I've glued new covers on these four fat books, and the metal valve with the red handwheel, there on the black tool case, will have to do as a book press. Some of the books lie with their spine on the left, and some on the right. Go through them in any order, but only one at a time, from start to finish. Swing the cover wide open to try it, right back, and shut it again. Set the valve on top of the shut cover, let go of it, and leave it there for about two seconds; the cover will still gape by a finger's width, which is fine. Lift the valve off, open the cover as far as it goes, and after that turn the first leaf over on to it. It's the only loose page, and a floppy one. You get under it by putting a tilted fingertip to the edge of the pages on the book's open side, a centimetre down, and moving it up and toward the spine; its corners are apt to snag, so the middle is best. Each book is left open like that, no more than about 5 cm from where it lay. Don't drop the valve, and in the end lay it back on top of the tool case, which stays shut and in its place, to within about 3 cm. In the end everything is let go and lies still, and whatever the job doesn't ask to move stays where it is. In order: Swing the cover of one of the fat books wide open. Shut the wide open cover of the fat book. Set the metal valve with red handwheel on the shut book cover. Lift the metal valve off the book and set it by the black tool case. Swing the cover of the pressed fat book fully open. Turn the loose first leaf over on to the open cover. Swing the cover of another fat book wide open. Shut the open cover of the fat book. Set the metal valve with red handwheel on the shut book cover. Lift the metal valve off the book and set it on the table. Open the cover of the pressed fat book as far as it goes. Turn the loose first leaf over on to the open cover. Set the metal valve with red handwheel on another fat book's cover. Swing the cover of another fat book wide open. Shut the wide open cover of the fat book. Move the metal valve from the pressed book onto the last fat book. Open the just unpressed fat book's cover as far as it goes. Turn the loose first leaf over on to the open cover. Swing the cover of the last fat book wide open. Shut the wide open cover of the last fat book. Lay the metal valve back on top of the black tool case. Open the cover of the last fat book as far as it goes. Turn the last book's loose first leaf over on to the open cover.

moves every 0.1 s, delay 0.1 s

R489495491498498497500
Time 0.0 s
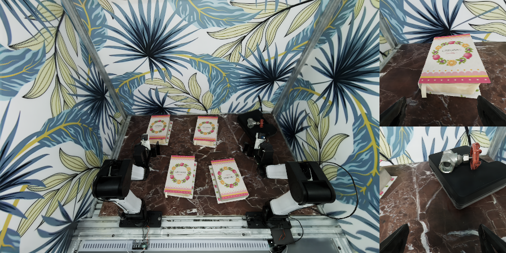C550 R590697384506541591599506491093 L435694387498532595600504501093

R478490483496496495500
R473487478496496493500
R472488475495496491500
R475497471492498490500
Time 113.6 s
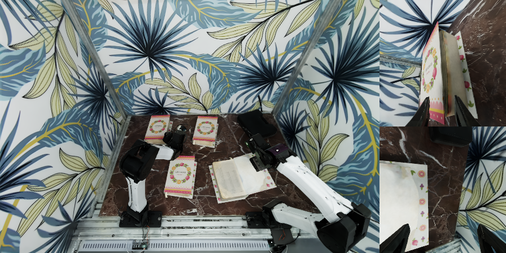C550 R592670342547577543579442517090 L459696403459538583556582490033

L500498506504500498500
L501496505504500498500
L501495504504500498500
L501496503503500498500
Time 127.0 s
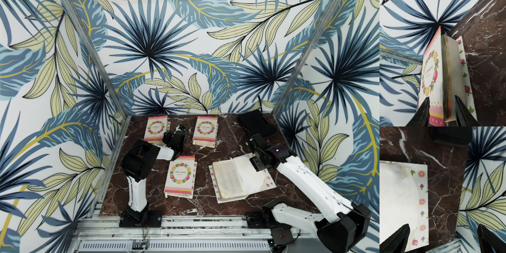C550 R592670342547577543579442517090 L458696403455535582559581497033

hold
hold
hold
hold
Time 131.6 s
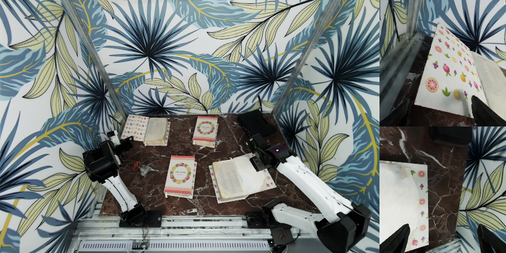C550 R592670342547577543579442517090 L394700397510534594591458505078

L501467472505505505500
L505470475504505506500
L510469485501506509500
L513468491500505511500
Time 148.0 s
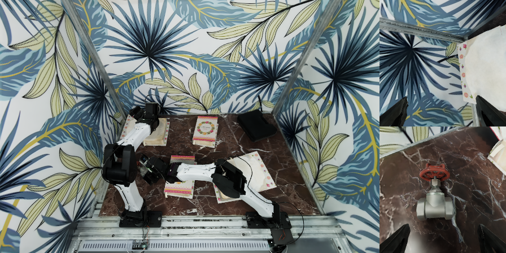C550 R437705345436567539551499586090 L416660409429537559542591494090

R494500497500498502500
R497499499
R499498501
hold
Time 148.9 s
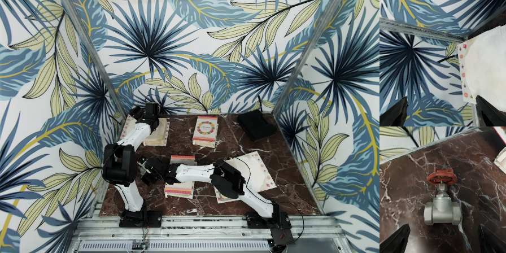C550 R434705344433564538549500587090 L416660409429537559542591494090

R494517505
R496514505
R495510506
R497508505
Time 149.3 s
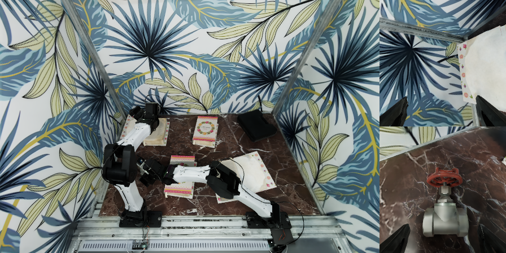C550 R431709345433564537548500588090 L416660409429537559542591494090

R499508505
R500509506
R499511506
R499512506
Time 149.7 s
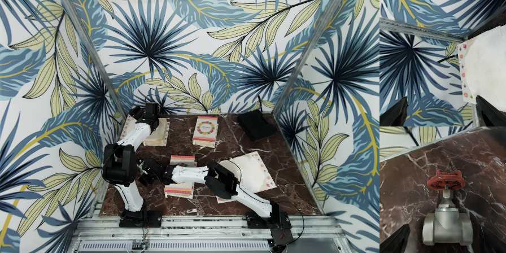C550 R429710345432564537548500588090 L416660409429537559542591494090

R500511505
R502509505
R504506504
R504505504
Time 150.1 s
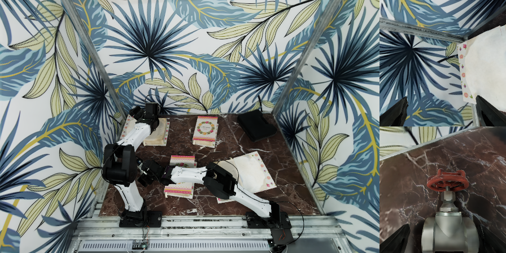C550 R428712345432564537548500588090 L416660409429537559542591494090

R504504504
R504505504
R504505502
R504505501
R503504501
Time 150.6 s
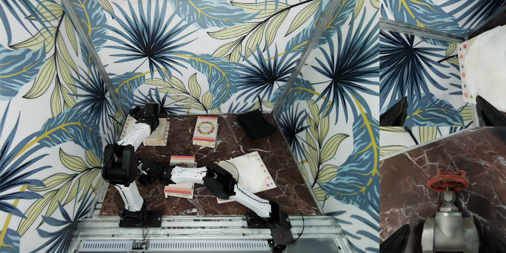C550 R428712345432564537548500588090 L416660409429537559542591494090

R503504501
R502503501
R501502500
hold
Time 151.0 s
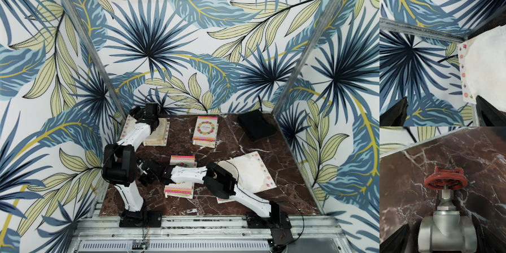C550 R428713346433565537548500588090 L416660409429537559542591494090

R501502499
R501502499
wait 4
R500501500500499500460
R500500500500499500460
R499499500500499500460
R499499499500500500460
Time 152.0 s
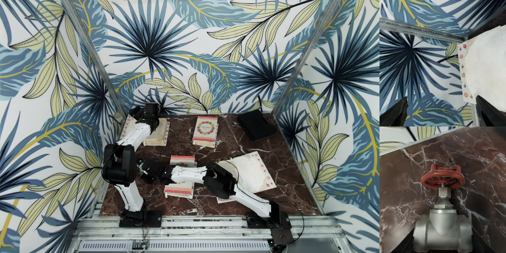C550 R429713346433565537548499588058 L416660409429537559542591494090

R499499500500500500460
R500499500500500500460
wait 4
R500488500
R500476500
R505463500
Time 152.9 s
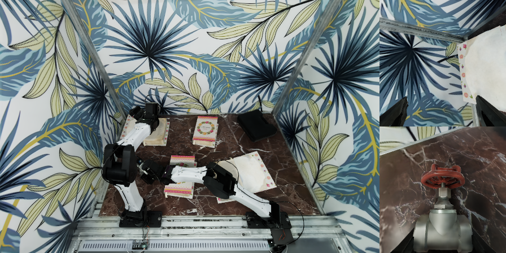C550 R429713346434565536548499588058 L416660409429537559542591494090

R510450502502500500490
R509451502
R517443503504499502490
R523436506507499504490
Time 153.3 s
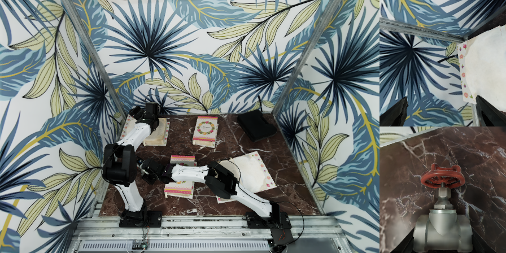C550 R432713345438570534546498589058 L416660409429537559542591494090

R529427508508500505490
R516428510508500508490
R501429512509501512490
R502426513511501514490
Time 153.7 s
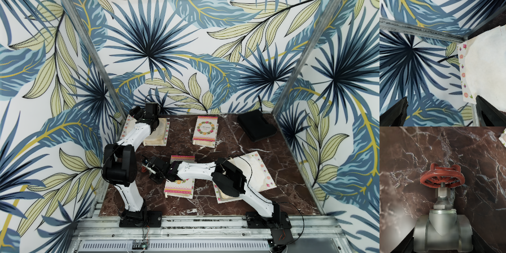C550 R444710345444576533545494589058 L416660409429537559542591494090

R514423513511501514490
R510423512511501514490
R496423513511502517490
R485430515510502518490
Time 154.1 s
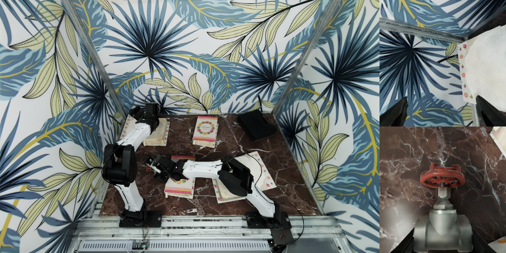C550 R451707344446577534543491590058 L416660409429537559542591494090

R499433515511502515490
R501434514511502515490
R513429516511503514490
R503426517512504516490
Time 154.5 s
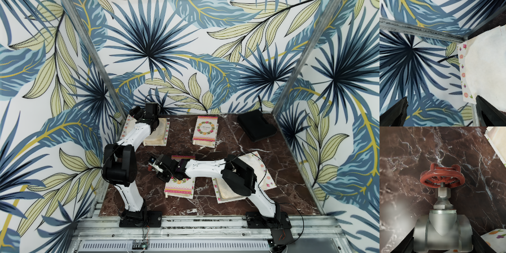C550 R455706344447578534543490590058 L416660409429537559542591494090

R495427516511503517490
R501428517512503517490
R514430517512504516490
R513432516512504515490
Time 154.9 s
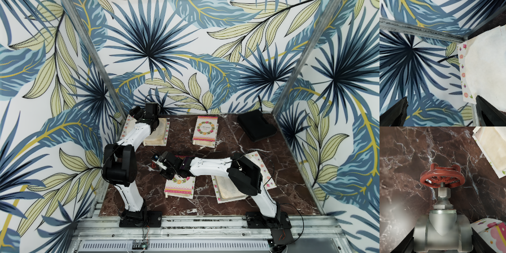C550 R460702346447577537544488589058 L416660409429537559542591494090

R518432519512505515490
R523436523512507514490
R531440521511507513490
R519440519511506514490
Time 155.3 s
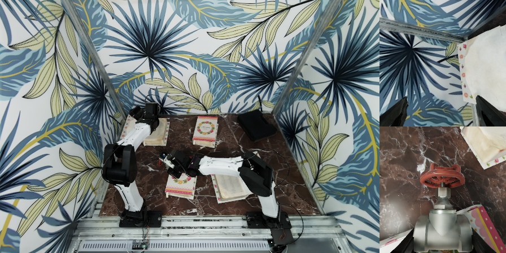C550 R471698348449576539547486587058 L416660409429537559542591494090

R517439521512506515490
R519441522512507515490
R528444523512508514490
R518445520512507514490
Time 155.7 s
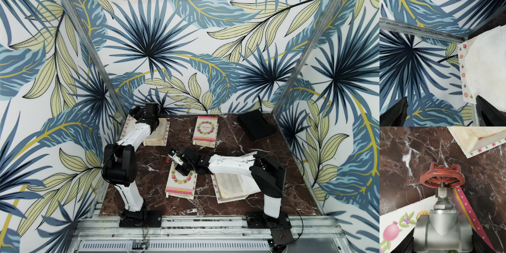C550 R482696351451576543551485585058 L416660409429537559542591494090

R518445525512508515490 L511504490500502498500
R519447526511509515490 L521507479501504496500
R527449527511510514490 L529510470501505494500
R518450523511509514490 L525503476503504494500
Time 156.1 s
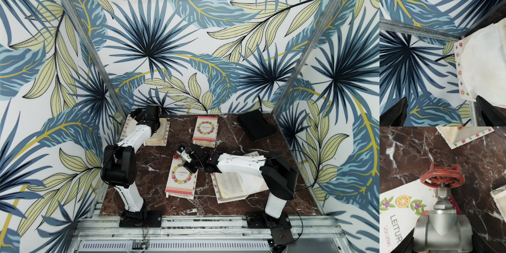C550 R493694354455576546557485581058 L419663406430539560543590492090

R518450525510510514490 L524501476504503493500
R520452527509510513490 L524504473503502492500
R527454529509512513490 L528508466501503492500
R521456525508510512490 L523506473501502494500
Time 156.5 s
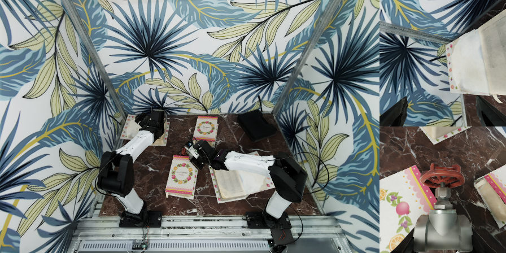C550 R503692360458576550564485575058 L428663399436541565548588492090

R522458526508512512490 L522505473501501494489
R521458527507512512490 L523506471501501494489
R526458529506514512490 L526507465500501494493
R520458525507511511490 L520504471500500496500
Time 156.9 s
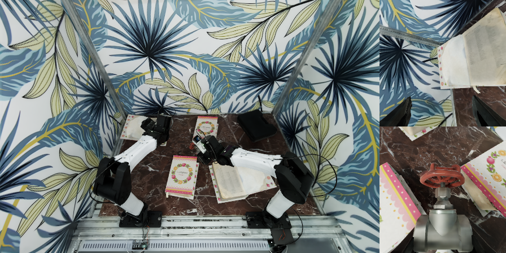C550 R513691366464576553572486568058 L438664392443544570553584491080

R521457529506513511490 L517503471500498497492
R519455531506513511490 L518505469500498497492
R521452536506515511490 L522505464500498497495
R513449534508513512490 L516503469
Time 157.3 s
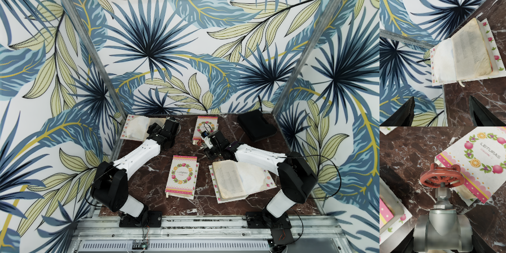C550 R523692371471580553580489559058 L449665384449546572558581489072

R503452527510509511490 L513503470501497499492
R494459517510504510490 L515503468501497499492
R489463512510502508490 L520502465501498498495
R489462513511501509490 L514501471
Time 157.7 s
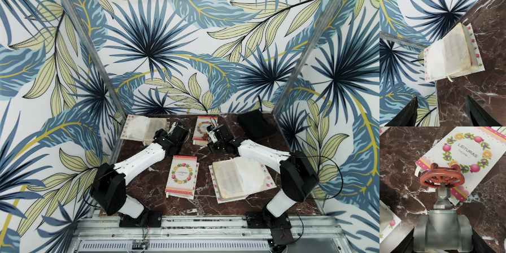C550 R529689376475580555585491552058 L458666376453548574561578487064

R488461514511501509490 L512498472502496499492
R488461515512501509490 L514496472503496499492
R489462514511501509490 L521496469503497498495
R490467512510501508490 L515500476502497500500
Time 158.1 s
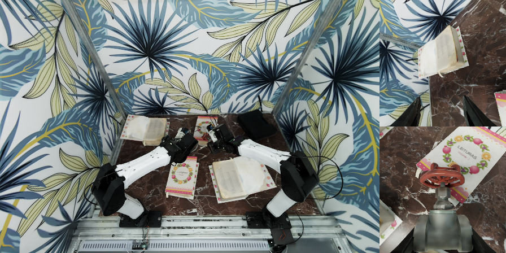C550 R528687377474579556586492551058 L467667368458550576565575486056

R493475508508501506490 L512504476501496502491
R496485505505501503490 L514505474501496502491
R499496502 L520504471502498502495
R501502501 L514502476502498502500
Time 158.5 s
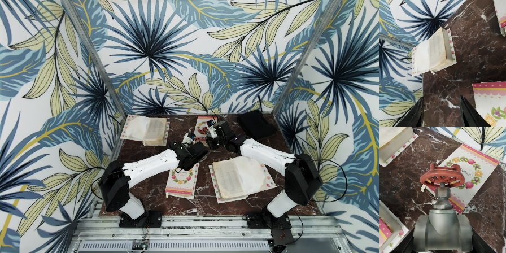C550 R525679379469572562586494550058 L476668360461552576568572486047

R502503501 L510504477503497502491
R502503500 L512505476503497502491
R501503500 L519508472503498502495
R501503500 L514505478503499503500
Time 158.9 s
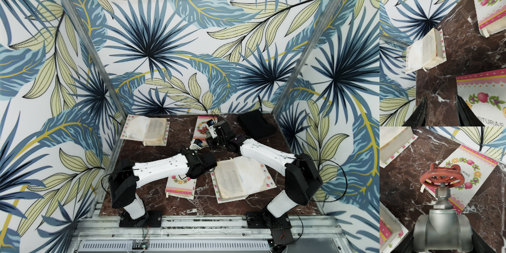C550 R526679380469572563587494550058 L485671352464553577571569486038

R501503500 L510508478502498503494
R500503500 L510511477502498503494
R500503499 L515517473502498503500
R500503500 L511515477501499503500
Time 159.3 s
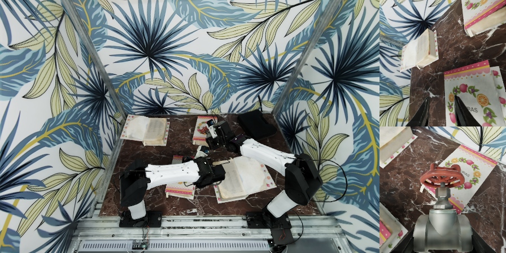C550 R526679380470572563587493550058 L492675345466552578573567486033

R500503500 L506519479501498503500
R500503499 L504521479501498503500
R500503500 L506527478501498504500
R500503499 L504524480501499505500
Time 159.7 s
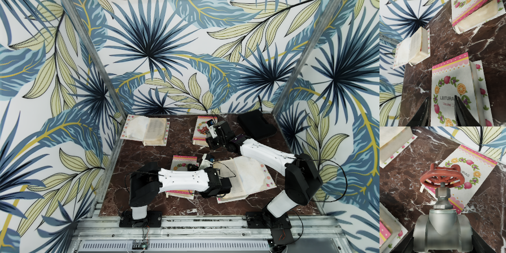C550 R526679380470572563587493550058 L498681338468552579575565487033

R500503500 L498522485501498504500
R500503500 L495519489501498504500
R500503500 L493520491501499505500
R500502500 L493521491501499506500
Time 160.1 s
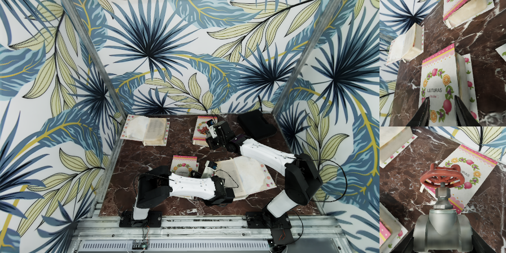C550 R526679380470572563587493550058 L501688333469553579576563488033

L492519492500500507500
L492515494500500506500
L492513495501500507500
L492512495501500507500
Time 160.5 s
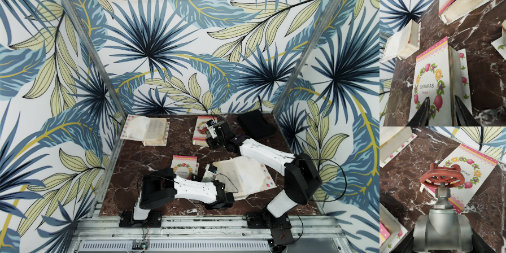C550 R526679380470572562587493550058 L502693331470553579577562488033

L492512495501500508500
L491511495501500508500
L490509496500500508500
L489507497500500508500
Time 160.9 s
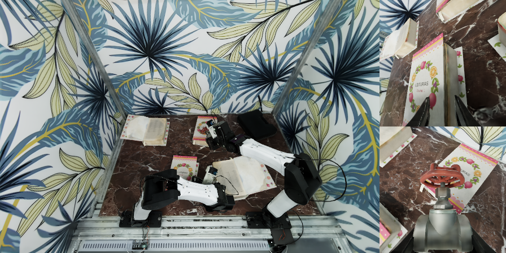C550 R526679380470572562587493550058 L503695330470553579578562488033

L489504498500500508500
L489503499501500509500
L488503499501500509500
L489503499501500509500
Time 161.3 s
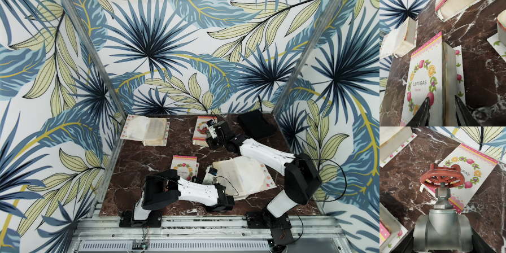C550 R526679380470572562587493550058 L503696329470554579578561488033

L489501499501501509500
L491499499501501507500
L494497500501501505500
L497497501
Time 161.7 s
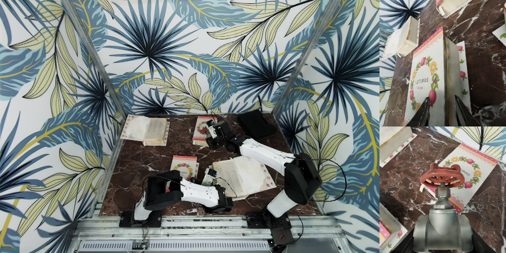C550 R526679380470572562587493550058 L501697329467552579574566488033

L499498501
L501499501
L501499502
L502499501
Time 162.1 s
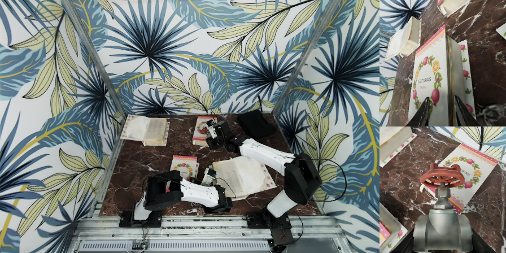C550 R526679380470572562587493550058 L500697329466551579573568488033

L502499501
hold
hold
L497501505499498500500
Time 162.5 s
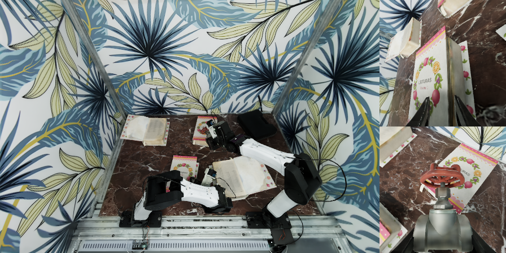C550 R526679380470572562587493550058 L500697329466550579572568488033

L493501509498497502500
L490501512498495503500
L488501513498495504500
L488497511498495504500
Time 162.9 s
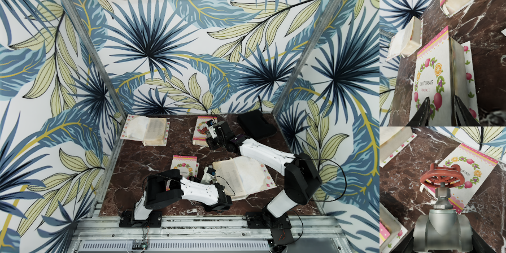C550 R526679380470572562587493550058 L498697331463550578572568490033

L489493509497496504500
L484482508494494501500
L478472508490491498500
L474465506485489492500
